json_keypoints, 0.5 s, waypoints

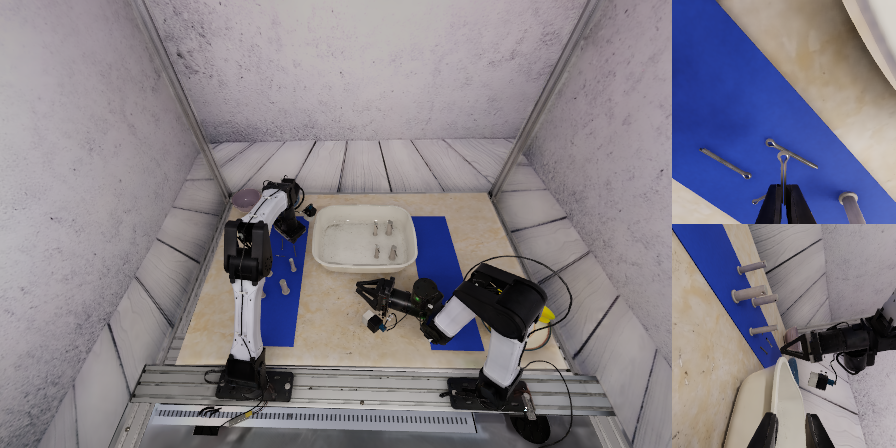R 238 22 122, 35 93 -6, 23 -2 97, 15. L 458 261 62, 6 0 -100, -66 -75 -4, 2. Camera -157 50 862, 65 6 -76, 4 -100 -4
{"right": {"points": [196.0, -90.2, 129.9, 234.3, 22.2, 105.3, 242.3, 21.5, 139.6]}, "left": {"points": [451.0, 260.9, 181.9, 450.6, 252.8, 61.6, 465.3, 269.6, 62.6]}}

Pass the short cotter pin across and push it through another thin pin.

{"right": {"points": [195.9, -90.3, 129.7, 234.2, 22.2, 105.1, 242.2, 21.4, 139.3]}, "left": {"points": [379.5, 241.3, 229.3, 374.7, 232.0, 109.3, 392.0, 242.0, 109.5]}}
